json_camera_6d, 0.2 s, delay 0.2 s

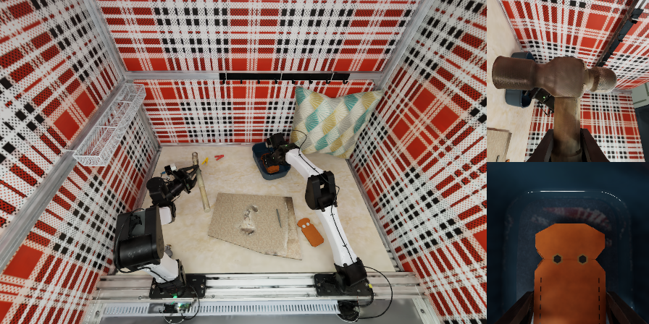R 155 -1 1113, -16 20 97, 95 -24 21, 64. L -195 32 836, 64 -59 49, -6 -67 -74, 21. Camera 884, 1 -64 -76
{"right": {"position": [0.155, -0.001, 1.113], "rotation": [-0.273, -0.950, 0.154, 0.949, -0.240, 0.206], "gripper": 0.064}, "left": {"position": [-0.195, 0.032, 0.836], "rotation": [-0.767, -0.445, 0.462, -0.057, -0.670, -0.740], "gripper": 0.021}}

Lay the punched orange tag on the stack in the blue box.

{"right": {"position": [0.155, -0.001, 1.113], "rotation": [-0.273, -0.950, 0.154, 0.948, -0.240, 0.207], "gripper": 0.074}, "left": {"position": [-0.194, 0.032, 0.837], "rotation": [-0.767, -0.445, 0.461, -0.056, -0.670, -0.740], "gripper": 0.000}}
